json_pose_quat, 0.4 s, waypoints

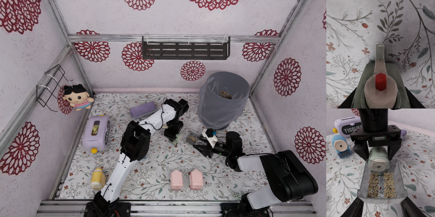R 302 -120 92, 48 82 -32, 85 -52 -6, 55. L 363 -1 53, -4 -8 -100, 88 -48 0, 57. Camera -131 59 879, 65 0 -76, 0 -100 0
{"right": {"position": [0.302, -0.120, 0.092], "rotation": [0.306, -0.718, -0.382, -0.495], "gripper": 0.055}, "left": {"position": [0.363, -0.001, 0.053], "rotation": [0.024, 0.860, 0.508, -0.040], "gripper": 0.057}}

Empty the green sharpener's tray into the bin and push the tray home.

{"right": {"position": [0.320, -0.141, 0.187], "rotation": [0.347, -0.773, -0.278, -0.453], "gripper": 0.051}, "left": {"position": [0.364, 0.000, 0.043], "rotation": [0.018, 0.859, 0.510, -0.041], "gripper": 0.046}}
